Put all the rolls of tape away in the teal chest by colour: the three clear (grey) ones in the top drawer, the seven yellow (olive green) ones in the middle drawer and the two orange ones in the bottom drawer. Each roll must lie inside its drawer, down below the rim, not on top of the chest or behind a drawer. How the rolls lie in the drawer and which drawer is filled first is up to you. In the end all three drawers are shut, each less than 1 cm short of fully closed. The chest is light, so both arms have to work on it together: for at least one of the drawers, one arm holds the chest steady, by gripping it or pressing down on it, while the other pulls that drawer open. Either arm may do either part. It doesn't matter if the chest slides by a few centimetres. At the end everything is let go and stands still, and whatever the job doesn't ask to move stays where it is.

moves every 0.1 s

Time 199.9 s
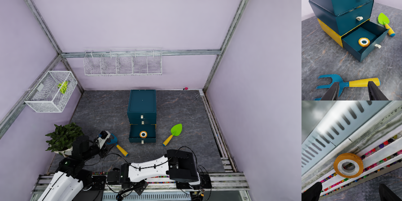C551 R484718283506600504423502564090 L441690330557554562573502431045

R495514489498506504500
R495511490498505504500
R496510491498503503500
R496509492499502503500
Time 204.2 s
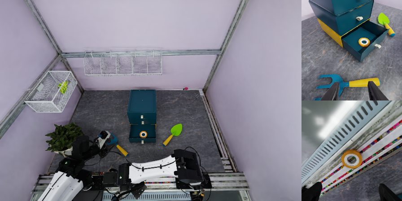C551 R482707279503600502427501568090 L441690330557554562573502431045

hold
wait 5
R500510500
R500519501
R501529501
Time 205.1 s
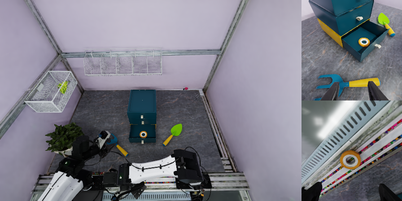C551 R482709279502600502427500568090 L441690330557554562573502431045

R503536501
R502533501
R499528501
R498523502
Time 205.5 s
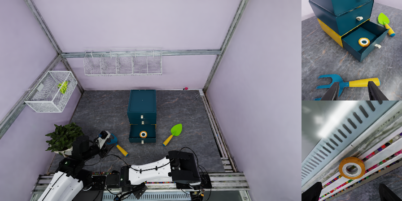C551 R483717279503600503427501568090 L441690330557554562573502431045

R499521502
R501519502
R501517502
R502516502
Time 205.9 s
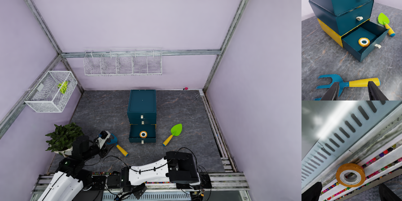C551 R482720279502600503427500568090 L441690330557554562573502431045

R503517503
R504517503
R504515503
R503512502
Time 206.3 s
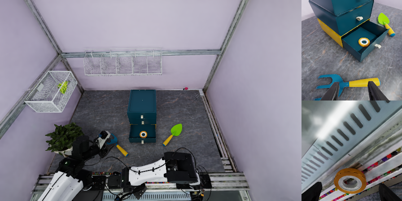C551 R482723279502600503427500568090 L441690330557554562573502431045

R503509502
R504508502
R505508503
R505508503
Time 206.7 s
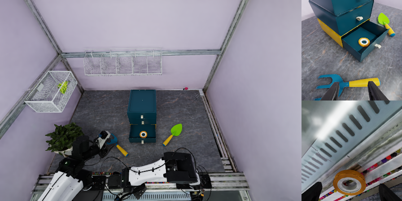C551 R482724279502600503427499568090 L441690330557554562573502431045

R505507502
R503504501
hold
hold
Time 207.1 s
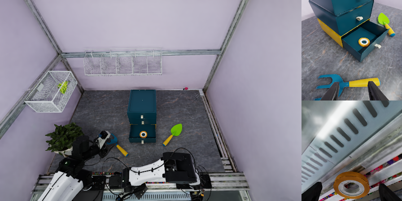C551 R483725279503600503426500568090 L441690330557554562573502431045

hold
hold
hold
hold
